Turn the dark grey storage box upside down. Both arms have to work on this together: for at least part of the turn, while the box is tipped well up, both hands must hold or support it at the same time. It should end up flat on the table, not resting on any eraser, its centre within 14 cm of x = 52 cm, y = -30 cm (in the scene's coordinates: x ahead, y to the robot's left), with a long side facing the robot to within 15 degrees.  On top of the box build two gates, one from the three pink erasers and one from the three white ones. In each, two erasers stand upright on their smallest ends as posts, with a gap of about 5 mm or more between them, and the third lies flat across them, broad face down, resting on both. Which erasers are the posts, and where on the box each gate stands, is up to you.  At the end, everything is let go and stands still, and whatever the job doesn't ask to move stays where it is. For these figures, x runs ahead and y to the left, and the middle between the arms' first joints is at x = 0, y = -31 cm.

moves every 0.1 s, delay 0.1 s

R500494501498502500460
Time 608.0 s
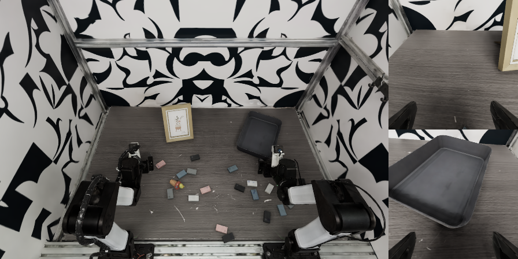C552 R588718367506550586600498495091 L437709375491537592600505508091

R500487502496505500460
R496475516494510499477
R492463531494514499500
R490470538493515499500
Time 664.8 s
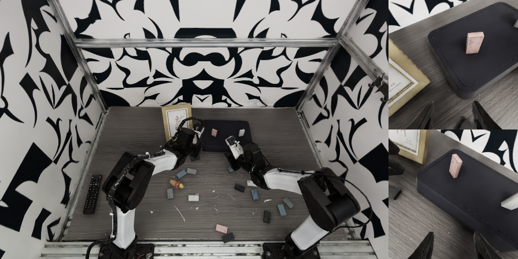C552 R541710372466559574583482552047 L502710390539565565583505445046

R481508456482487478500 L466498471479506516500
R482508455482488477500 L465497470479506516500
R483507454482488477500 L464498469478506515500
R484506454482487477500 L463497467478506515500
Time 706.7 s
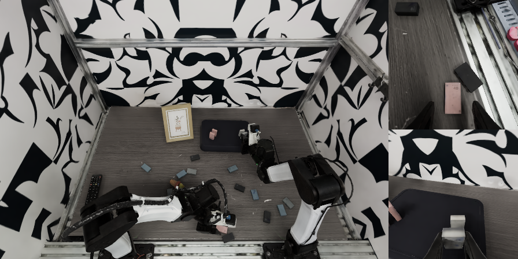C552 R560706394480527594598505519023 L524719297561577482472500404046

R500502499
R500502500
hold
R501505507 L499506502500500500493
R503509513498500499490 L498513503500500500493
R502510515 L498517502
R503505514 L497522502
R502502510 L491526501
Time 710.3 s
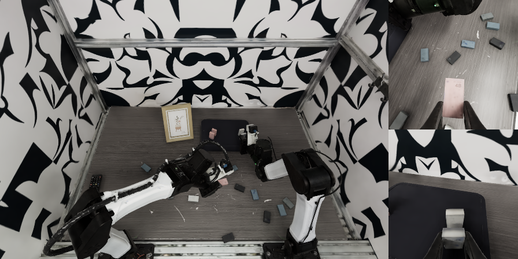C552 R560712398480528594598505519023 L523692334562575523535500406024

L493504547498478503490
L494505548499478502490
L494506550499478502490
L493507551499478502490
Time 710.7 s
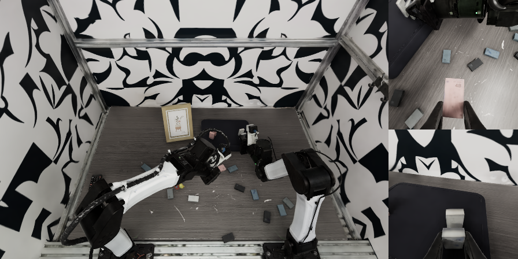C552 R560712398480528594598505519023 L523691348556576534552500415024

L492507552500477501490
L492507550500478501490
L491508550500477501490
L491508551500477501490
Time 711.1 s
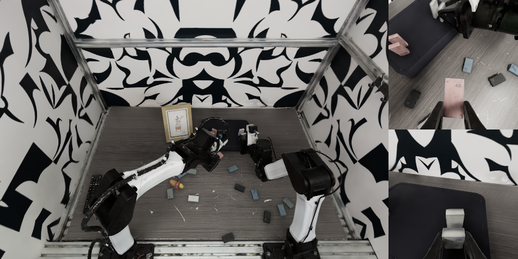C552 R560712398480528594598505519023 L522692362549576543567499426023

L490509549500478501490
L490511549499479501490
L490513546499481501490
L491513542499484502490
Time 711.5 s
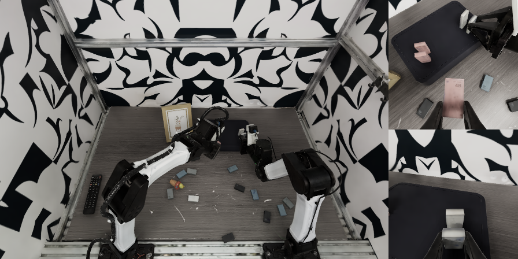C552 R560712398480528594598505519023 L522692377541575551579498438023

L490514534499486502490
L492512523499490502490
L493512519500492502490
L494512518500494502490
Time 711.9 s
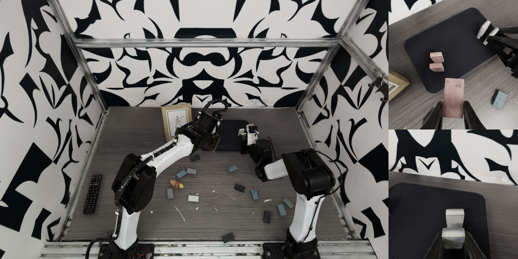C552 R560712398480528594598505519023 L521693385537576554583498445023

L495512520500495502490
L495513519500495502490
L495513517499496502490
L496512515499496502490
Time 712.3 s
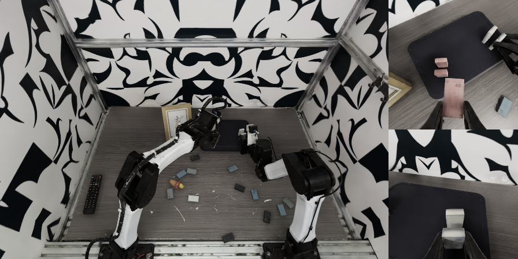C552 R560712398480528594598505519023 L521694389536575555584498446023

L496512514499496502490
L496512514499497502490
L496513511499497502490
L495513509499497502490
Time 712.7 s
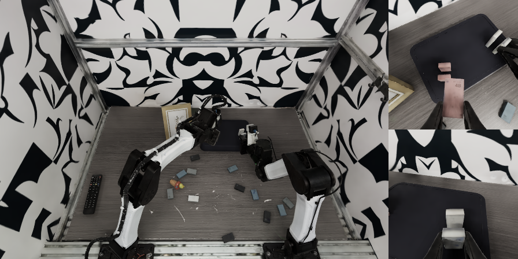C552 R560712398480528594598505519023 L521694392535575555585498448023

L496513506499497503490
L497512505500498502490
L497511505500498502490
L497512505500498502490
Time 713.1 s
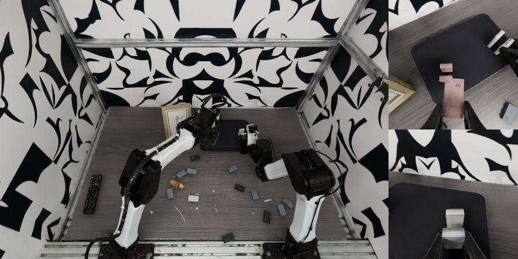C552 R560712398480528594598505519023 L521695392535576555585498448023

L497511505
L497508504
L498502504
L499499503
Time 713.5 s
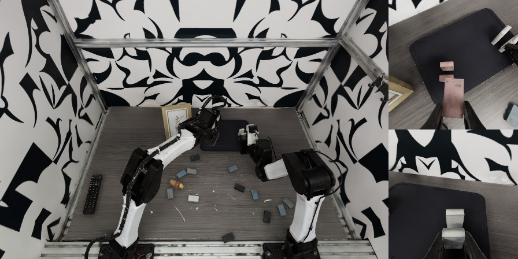C552 R560712398480528594598505519023 L521697393533577555586499449023

hold
hold
hold
hold
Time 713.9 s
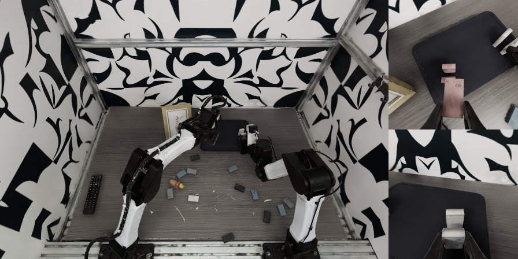C552 R560712398480528594598505519023 L521697394533576556586500449023

hold
L501502507
R500501500 L503502516
R500500500500500500534 L506502522
R500499500500500500534 L506501523
R500498500501500500521 L505503513
R500493501 L503506505
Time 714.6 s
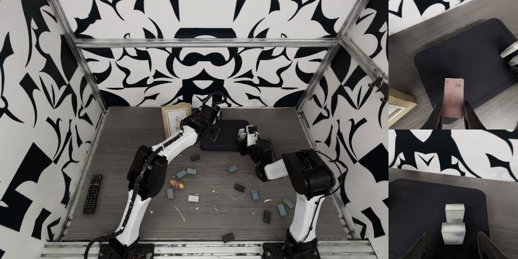C552 R561714397480532593598505519056 L522699402532575558587500451023

R501488497504500501500 L502508498498502501490
R502484493504500501500 L502508497
R502478480504499501500 L502509497
R502471472504498500500 L502511498
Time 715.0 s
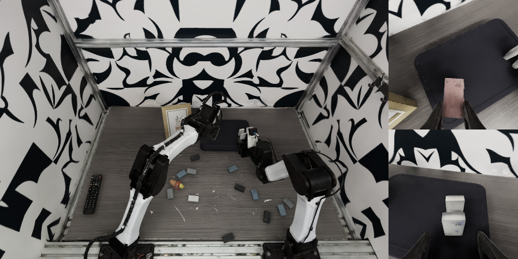C552 R561714393480533592598505519056 L522700403532576557587500451023

R490477468502493498500 L502512497
R478486469500488496500 L502512497
R471497473498486494500 L502510497
R465505470496483492500 L502508498
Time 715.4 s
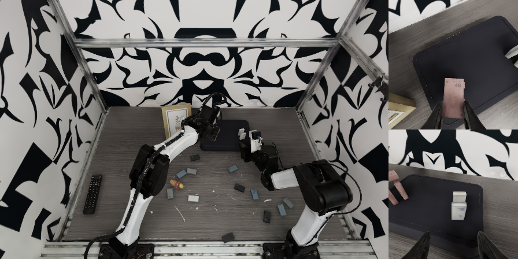C552 R559709383475534590597502526056 L522702402532576557587500451023

R465505469495482491500 L502507498
R469502472496483492500 L502508498
R469500471496483492490 L502508497
R468502469496482492490 L502507497
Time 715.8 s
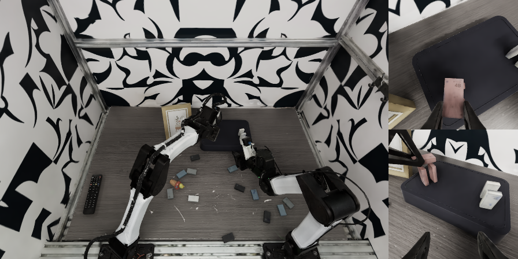C552 R551710374464542583591497541051 L522702403532576557587500451023

R471503471496484492495 L502507497
R470504470495483492500 L502506497
R469504469494482491500 L502506497
R472502472495483493500 L502506497
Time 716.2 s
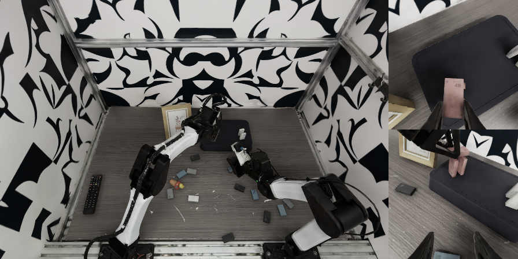C552 R543711364454551573583493556046 L522703402532576557587500451023

R470500471495483492500 L502504498
R468497472495482492500 L502501499
R470494476497484494500
R469493476497483494500
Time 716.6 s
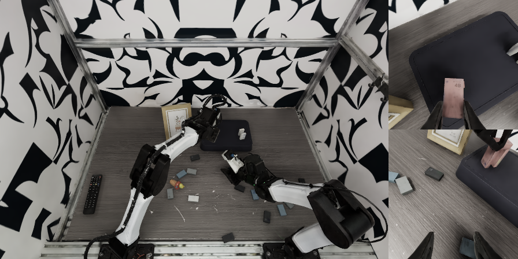C552 R535713355448560561571492570046 L522704402532576556587500450023

R468495473496482493500
R470494476496484494500
R468492475496483494500
R468493473495482494500
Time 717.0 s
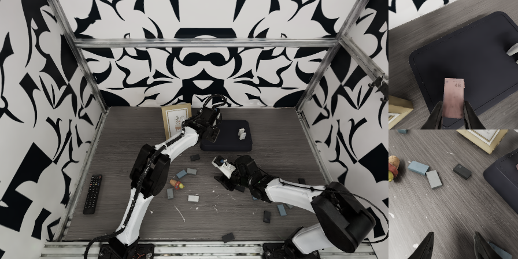C552 R528713347444567548559491580046 L522704402532576556587500450023

R471493475496484495500
R470495473495483494500
R469499470494482492500
R471499474494484493500
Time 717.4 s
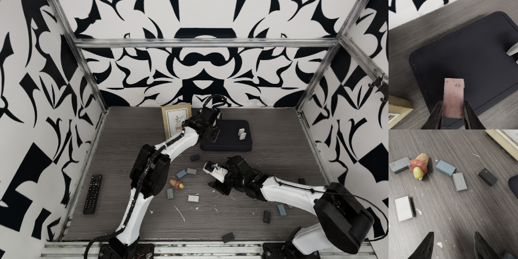C552 R520710339442573535544492589046 L522704402532576556586500450023

R470502472493483493500
R471506470492482491500
R473506472493484492500
R475508474493483493500
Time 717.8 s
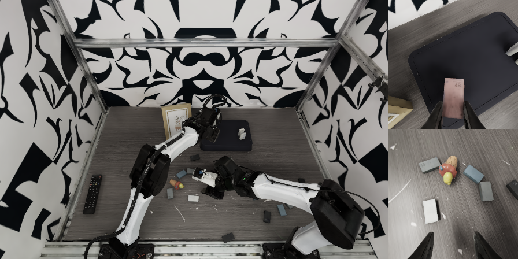C552 R511710332443579521529495596046 L523704402533576556586500450023

R480511478493484493500
R481513481493484493500
R484510485495487495500
R488510490496490497500
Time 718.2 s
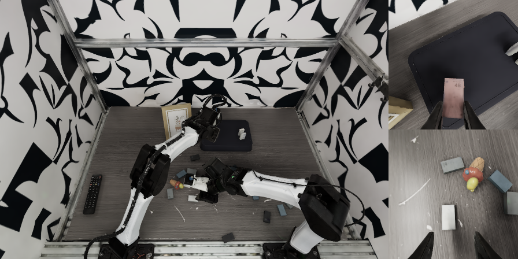C552 R507713327447584509516499599046 L523704402533576556586500450023

R491510495497493499500
R491511499498494499500
R490510501498495500500
R489508502499495501500
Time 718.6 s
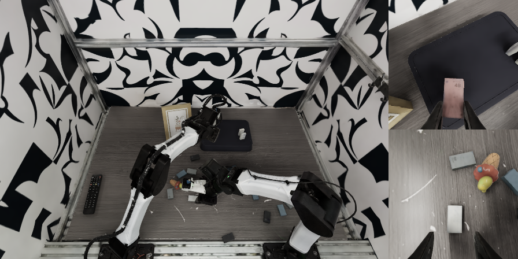C552 R507716326450586505512501599046 L522704402533576556586500450023

R489507503499496501500
R488507503499496502500
R488505503499496502500
R489502503500496503500
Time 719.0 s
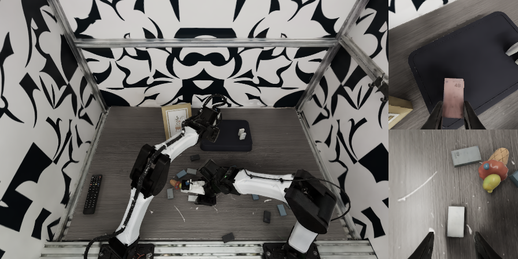C552 R506719326451587503510502600046 L522704402533576556586500450023

R489499504500497503500
R489497504500498503500
R489498504500498503500
R490499503500498503500
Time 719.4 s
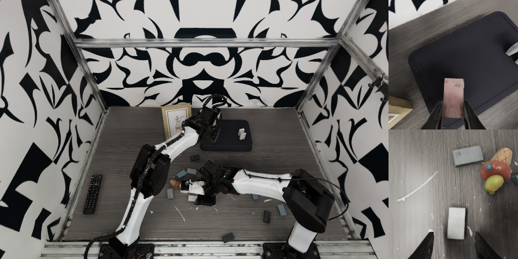C552 R506719327451587502508502600046 L522704402533576556586500450023

R492500502500498502500
R495499501
R497498501
R498499501
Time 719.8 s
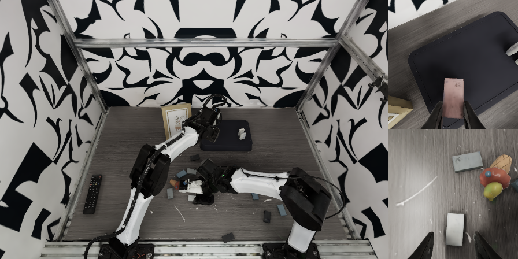C552 R504719327449586501507502600046 L522704402533576556586500450023

hold
hold
hold
R496505504500504500500
R492510508500508500500
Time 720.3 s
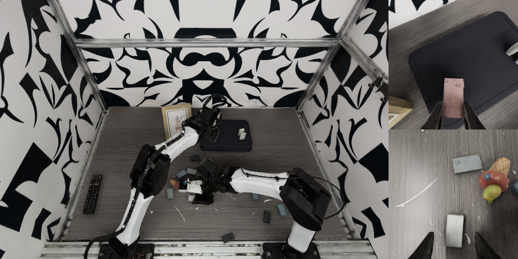C552 R503719327449586502506502600046 L522704402533576556586500450023

R496516503500509500500 L501500500500500500533
R502520497500509500500 L500500500500500500533
R508519495501507500500 L500498500500500500521
R512521494500504499500 L500497501
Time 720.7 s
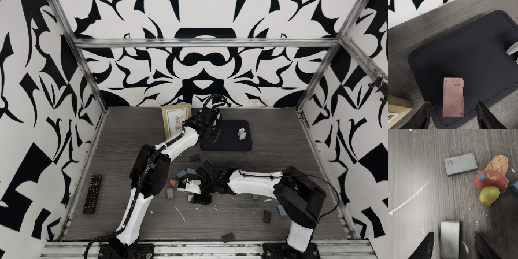C552 R503724327448585504512503599046 L522704402532577555586500450055

R508519498501503499500 L500491499
R505519500501503499500 L500487498
R506514498500503498500 L499480497
R509510496499503496500 L497473496
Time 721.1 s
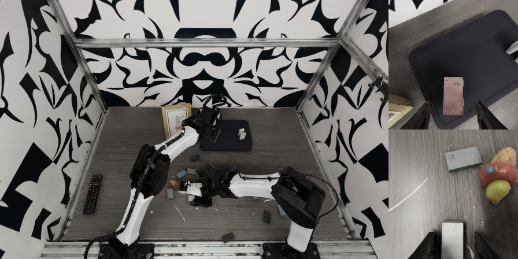C552 R502726328445583506513501599046 L522703401532578555586500450055

R513508496498503495468 L493464491
R514506497498503494468 L489456486
R513506497498503495483 L479453483503497498500
R512505496498503495491 L471453482504495497500
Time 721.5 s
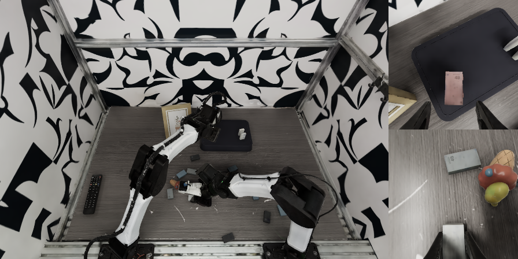C552 R502726328445583506513501599023 L520698399531579553586500450055

R511504496498503495491 L463464479504493497500
R509502497498503495491 L458475480503491498500
R510490497498506495490 L456483481504490498500
R511478497498510495490 L458483482505490497500
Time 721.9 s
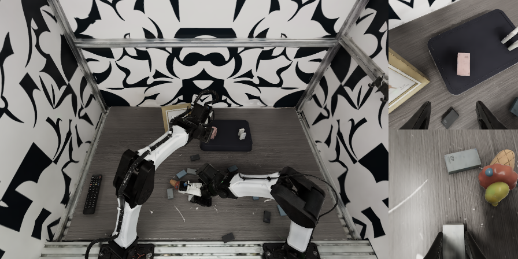C552 R502726328446584505513502599023 L509692391528579554589500455055

R511478497499509496490 L471482488506493497500
R515469506500513498490 L475479491507493496500
R519464513501517499490 L475480491507494496500
R522464516501518498490 L473485487506493497500
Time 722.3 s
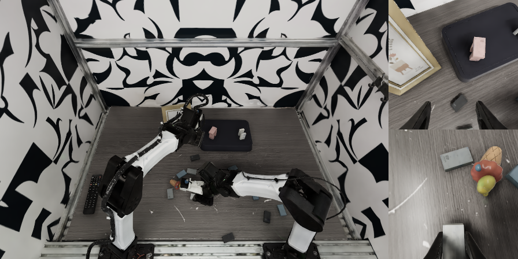C552 R505720328448585509522503598023 L500691386525578557591500459055

R525462522501520499490 L470484486506493497500
R528463526500521498490 L470483486507493497500
R529467524500521498490 L471485486507493497500
R531467524500522498490 L470485486506493497500
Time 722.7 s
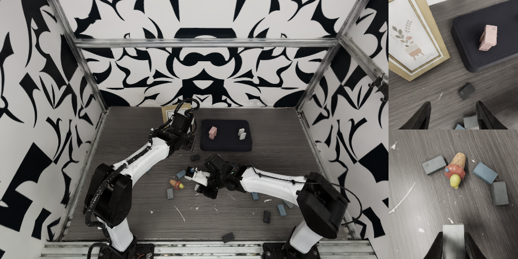C552 R510710333450585517536503593023 L492691381523578558593500464055

R532468524500522498490 L469486486506492497500
R531469523500521498490 L471487486506493498500
R532471526500521499490 L470488484506493498500
R534473527500522499490 L469489483506493498500
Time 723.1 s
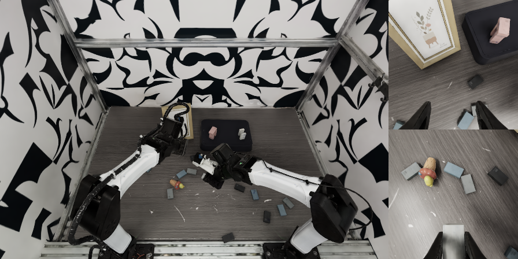C552 R516702341455585526553503585023 L483690376520577561595500469055

R532477525500520499490 L471490485505493498500
R533479526501521499490 L470490485505493498500
R534482528501521499490 L470491484505493498500
R534483527501520499490 L471493483505493499500
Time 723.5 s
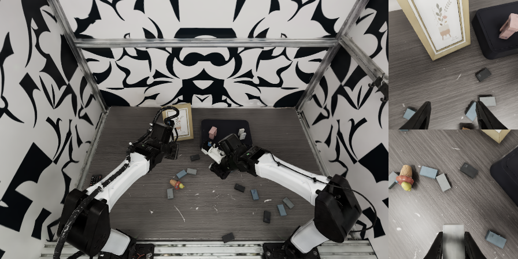C552 R525697350461586533569504572023 L473689370516576563597500475055

R535485529501520499490 L472492483505493499500
R535489530501520499490 L472492484505494499500
R535494529501520499490 L471495483504494499500
R536498530500520498490 L470496482503494499500
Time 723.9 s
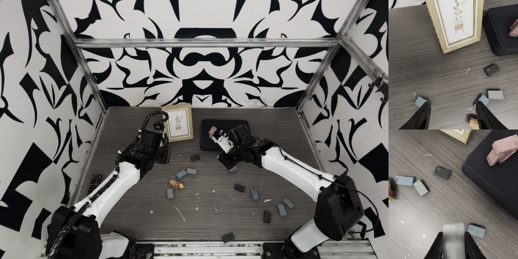C552 R534693359467585541581504559023 L464688366513574566598500482055

R536502530499520498490 L472497481503495500500
R537502531500520498490 L473498480502496500500
R538502531500521498490 L473499478502496500500
R538501531500521498490 L473500478501496500500
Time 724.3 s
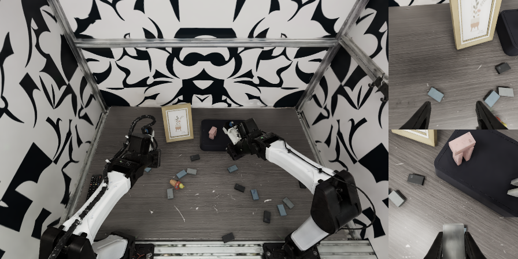C552 R543694368475586545590504543023 L455686361508572569599500489055

R536499531501520499490 L475501478501497500500
R534501531501518499490 L478501480501498500500
R531502530500516498490 L481502482501498501500
R526502528501513498490 L485502484
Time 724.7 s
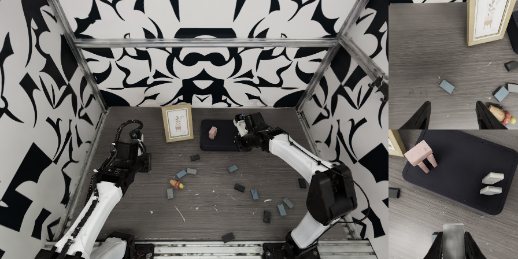C552 R552695378483586548596504528023 L447686356504571570600500494055

R522502524501511498490 L488503486500499501500
R517501514500509498490 L492503489
R514500513501507499490 L492503490
R512501512501505499490 L492502491
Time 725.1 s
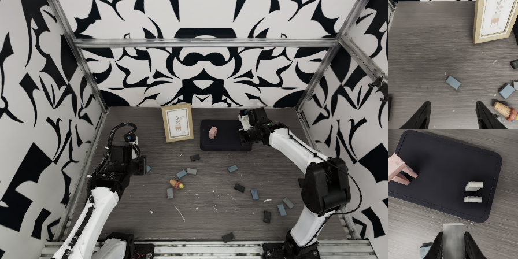C552 R556696384486586549597504522023 L444685354503571570600500496055

R512502512501505498490 L492502491501500500500
R510502512501504498490 L494501492
R508500511501503498490 L495502492
R508499511501503499490 L494501493
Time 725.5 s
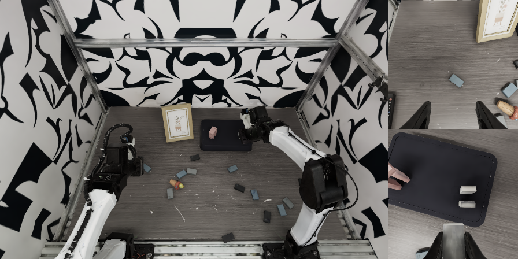C552 R558698387487586549598504520023 L441685353502571570600500497055

R509499511501503499490 L495502493501500500500
R509500509501502498490 L496502493
R507501505 L498502493
R505500503 L499502494
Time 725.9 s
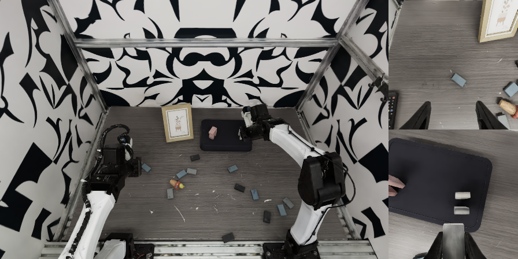C552 R559698390488586549598503518023 L439685352501571570600500498055

R504499502 L500502495
R504499502 L501502496
R504499502 L500502496
R504499502 L500502496
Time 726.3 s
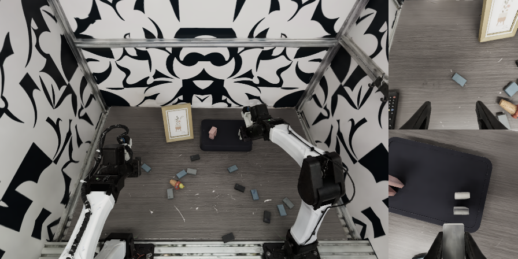C552 R559698390488586549598503518023 L439685352501571570600500498055

R504499502 L500501497
R503499502
R503499502
R502499501
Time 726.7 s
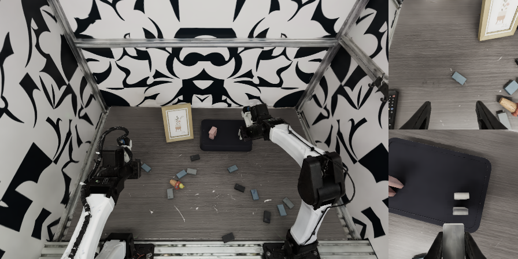C552 R560698390488586550598503518023 L439686351502571570600500497055

hold
hold
hold
hold
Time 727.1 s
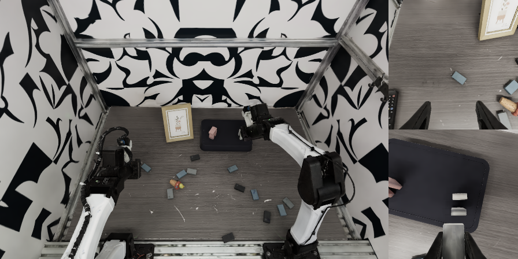C552 R560698390489586550598502518023 L439686351502571570600500497055

R500499511
R500498522
R500501529
R500507527
R500509514
